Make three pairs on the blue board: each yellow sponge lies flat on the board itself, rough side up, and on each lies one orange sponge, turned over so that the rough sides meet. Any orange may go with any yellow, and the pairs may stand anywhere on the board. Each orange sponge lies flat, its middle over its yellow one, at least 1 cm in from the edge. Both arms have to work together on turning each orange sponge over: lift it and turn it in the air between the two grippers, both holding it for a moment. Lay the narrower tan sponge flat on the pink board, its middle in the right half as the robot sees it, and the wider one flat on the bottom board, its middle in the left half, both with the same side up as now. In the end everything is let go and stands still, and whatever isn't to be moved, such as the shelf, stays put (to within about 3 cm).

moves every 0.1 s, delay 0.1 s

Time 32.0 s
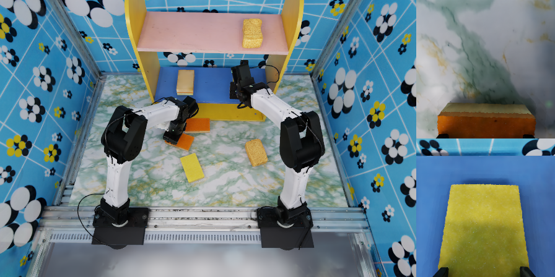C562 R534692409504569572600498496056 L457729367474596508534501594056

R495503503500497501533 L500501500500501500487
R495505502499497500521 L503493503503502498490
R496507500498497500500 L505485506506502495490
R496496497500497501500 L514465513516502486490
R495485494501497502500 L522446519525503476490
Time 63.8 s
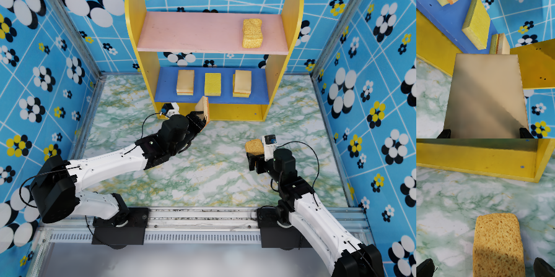C562 R551712343475557578596504528093 L494674363543541580559420510055

R507514504497503495500 L495526518499506569490
R505503504501503499500 L495523518498508569490
R503494505505502501500 L498519521497509564490
R502492506506502502500 L501516522497509559490
R502493506505502502500 L503513519498506544490
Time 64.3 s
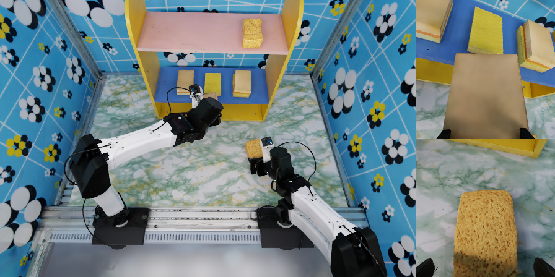C562 R553718342480565573596500527093 L500676373513560579597475502055

R501494505505502502500 L503511516499504532490
R501493505505502502500 L499508508499502520490
R501492505506501502500 L498504505500501512490
R501495504504501502500 L496504502500500508490
R501497502503501501500 L497504502499500507490
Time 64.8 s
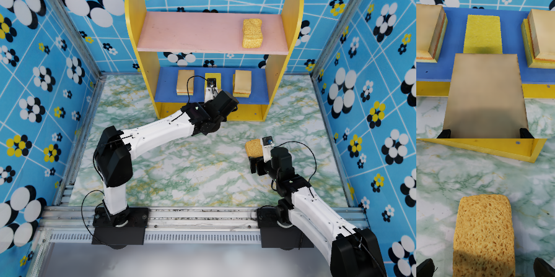C562 R553717343480562576597500526093 L503677377504561579600495499055

L497504501499500506490
L497505501499500506490
L497505501499500506490
L497505501499500506490
L498505501499500505490
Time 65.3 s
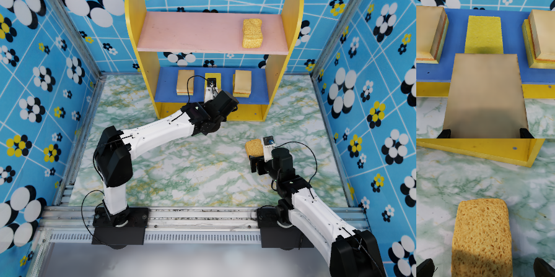C562 R553716344480561577597500525093 L503677377503561579600496499055

L499504501499500504490
L499503500
hold
hold
hold
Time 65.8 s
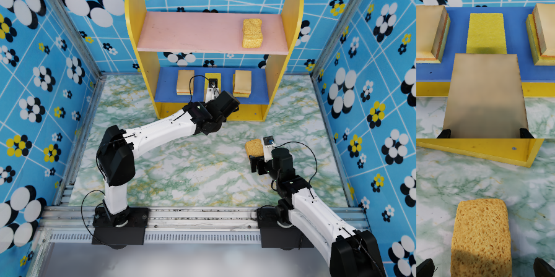C562 R553716344480561577597500525093 L502679377501562579600501499055

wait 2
L501501508500501500490
L502502515499502501490
L503505537498503502490
L504507556496503502490
R499497502501500501500 L501511573496503501490
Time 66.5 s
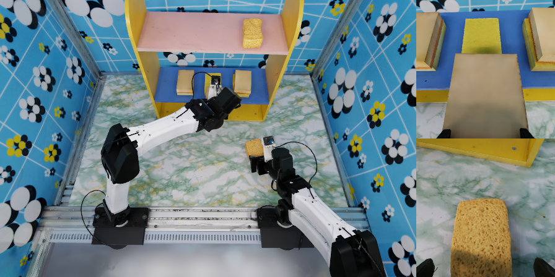C562 R553716344480561577597500525093 L505678386501561579600502497056

R499494505503501501500 L499514576497504500490
R496495511504501502500 L499517560498503499490
R493495517505502503500 L502516544498502498490
R493512515499502501500 L505514525498502498490
R494526511493502499500 L505512515498502498490
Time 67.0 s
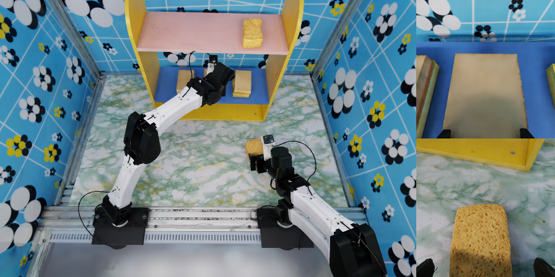C562 R552718346481562577597500524093 L503683412499561579600501501056

R497527505491501498500 L503509506498502498490
R498521502491501497500 L503506503498502498490
R497504505 L503505502499502498532
R497498506 L503504502499502498532
R499498504499500500460 L502506501498502499521
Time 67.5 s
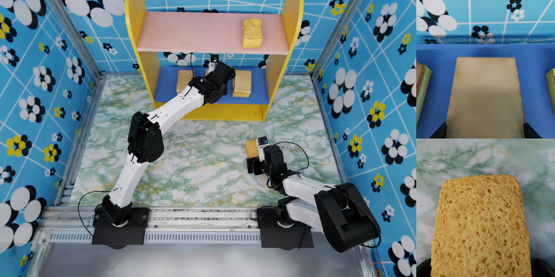C562 R552728345485572568597499523093 L504684412499562579600502500086

R499498503499500500460 L501508499497502500500
R499498503499500500470 L499499497497503500500
R498498503499499500486 L497490495497503501500
R499498503500500500486 L498475480498504500500
R499498502500500500486 L498460467500505498500
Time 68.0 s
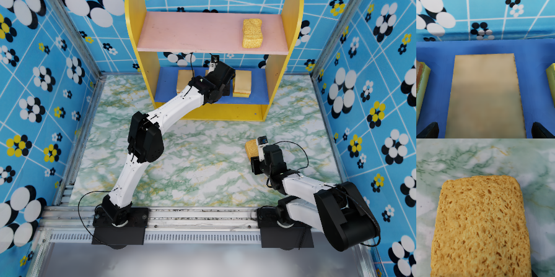C562 R552728346485572567597499523059 L503684411500563577600503498086

R498492503503500501490 L489459445498507499500
R499486504506500502490 L483457427498508500500
R494474506512500504490 L477466417497510500507
R490465507516499505490 L474478416497511501507
R472468511513497502490 L471492422495515501500
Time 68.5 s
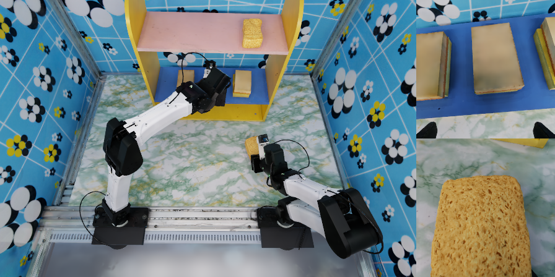C562 R550721348481565574597500524058 L496674384504568574599508488092

R459475515508497500490 L472498428495519500500
R441481523506499496490 L466499437496524497500
R434481531507504495490 L459497443497527493500
R429481535512510496490 L447497459500525490500
R429479537517515498490 L437498474503521489500
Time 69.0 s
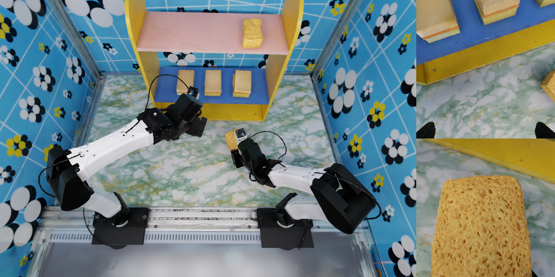C562 R524717354479564574593490535058 L478676358521573564592506462092

R430482535520520501490 L430503493507514490500
R432484532522523503490 L431508502508510491500
R432485531524524508490 L439511509507504493500
R433487530525525511490 L447511511506501495500
R440489526523522513490 L467507508505501496500
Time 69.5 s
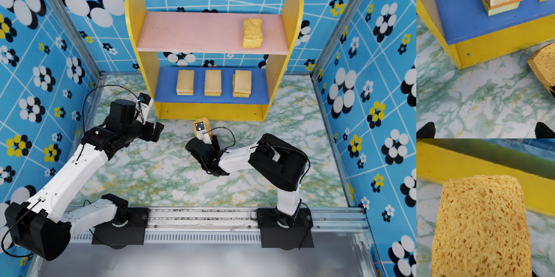C562 R488715366492545589598485516058 L443680359524569568594500466092

R447491523520519513490 L479503505504501496500
R465493516515514510490 L494498501504502496500
R478495511510510508490 L501497500504503496500
R494498505506507504490 L503497499504503497500
R500499502504505502490 L503497498504503497500
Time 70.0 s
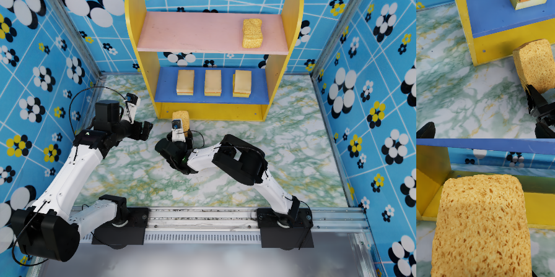C562 R470713372500529596600495501058 L436682361524569568595499468092

R503501500503504501490 L503497498504502497500
R503503499502503501490 L503497498503502497500
R502503499502503501490 L502497499503501497500
R502503499502503501490 L502497501
R501503499
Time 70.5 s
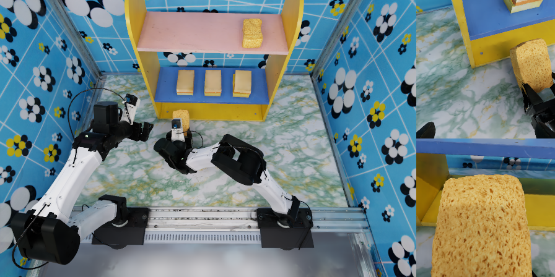C562 R471713373502528596600496499058 L437681360526566570594498467092

hold
hold
hold
hold
hold
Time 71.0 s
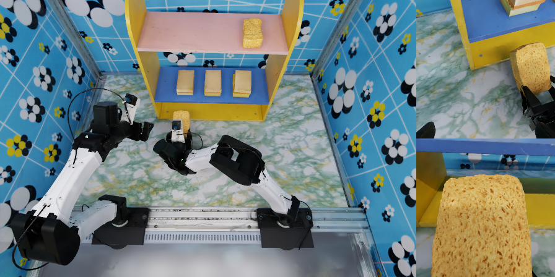C562 R471713372504527596600497497058 L437681361527566570594498466092

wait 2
R500503494499498498490
R499506488499497497490
R497509494499498498490
R497513503
R497508529503501501490
R493500549506501505490
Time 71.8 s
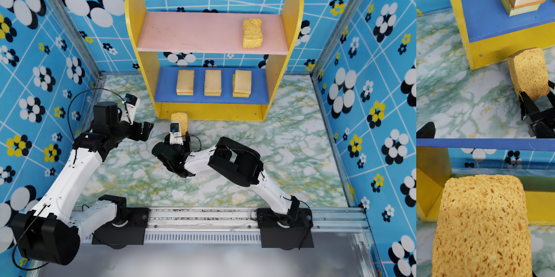C562 R468715371502526597600497499057 L437681361527566570594498466092

R498494567511498503490
R503491573515494500490
R505501560511494496490
R502511546506496495490
R496510528502497496490
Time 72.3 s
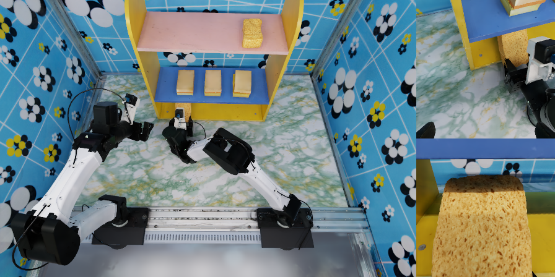C562 R472719397505515599600499495057 L437681361527566570594498466092

R493506517501497498490
R494503508500496499490
R496503505500496498490
R496504502499496498514
R496504502499497498506
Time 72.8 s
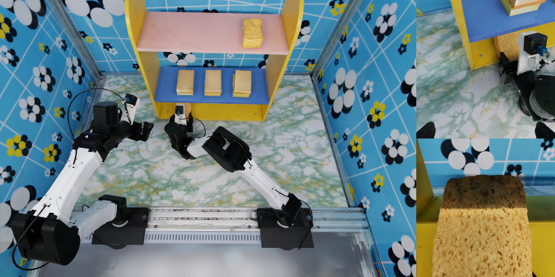C562 R471720400505514599600499495060 L437681361527566570594498466092

R497504502499497498531
R497503501499497498524
R498505501499497497514
R500505501499498497500
R501498495498500498500
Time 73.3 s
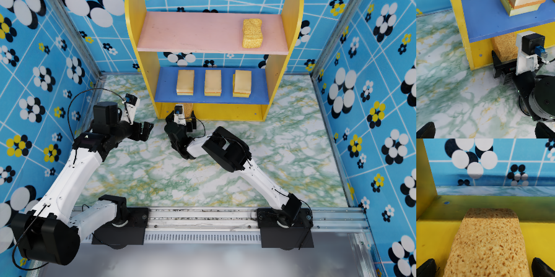C562 R469720400502514599600497498090 L437681361527566570594498466092

R502489490
R503484471498502499500
R506477455499504501500
R503470434500505503500
R499465423503506506500
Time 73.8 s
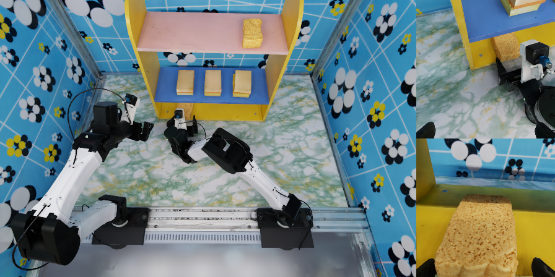C562 R470721389503517598600493498090 L437681361527566570594498466092

R500468426504504506500
R504474433504504506500
R509483454503503503500
R511488470502503502500
R512487487502504502500
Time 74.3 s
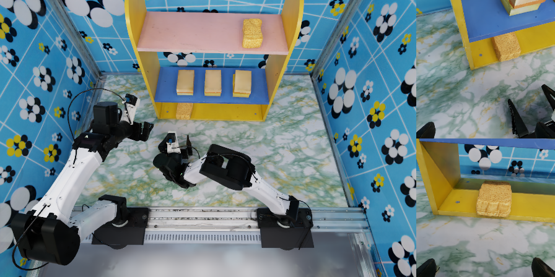C562 R466717363499515599600494502090 L437681360527566570594498466092

R511484495502504503500
R509481498502504504500
R508481499502504504500
R508482499502503504500
R507482499502503504500
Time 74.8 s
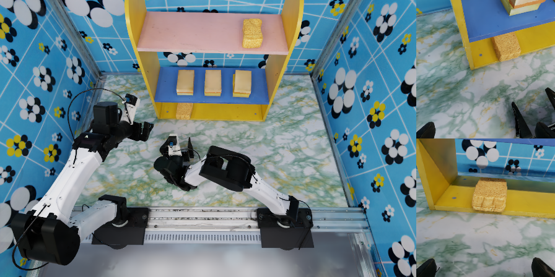C562 R468718363500515599600493501090 L437681360527566570594498466092

R506484499502503503500
R503489500501502503500
R502498499
R502503499
R501505499
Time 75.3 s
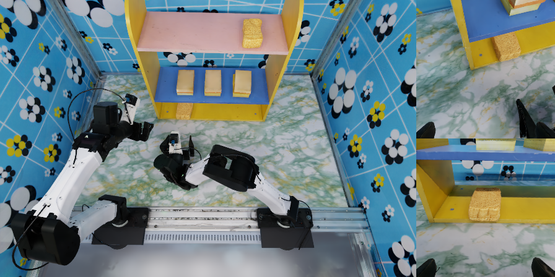C562 R469712362503513599600498497090 L437681360527566570594498466092

R501504500
hold
hold
hold
hold
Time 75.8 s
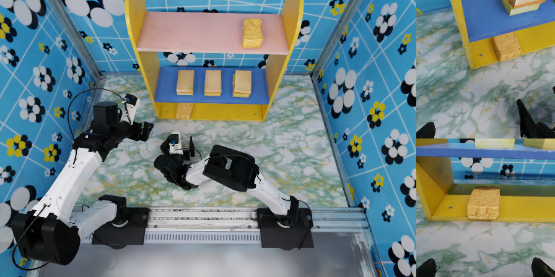C562 R470713362503513599600497497090 L437681360527566570594498466092

hold
hold
hold
hold
hold
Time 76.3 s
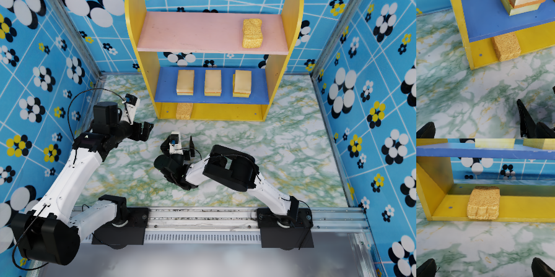C562 R470713362503513599600497497090 L437681360527566570594498466092

hold
hold
hold
hold
hold
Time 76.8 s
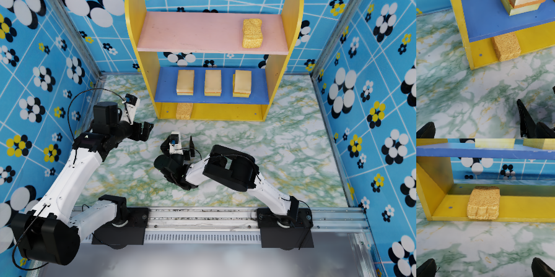C562 R470713362503513599600497497090 L437681360527566570594498466092

done
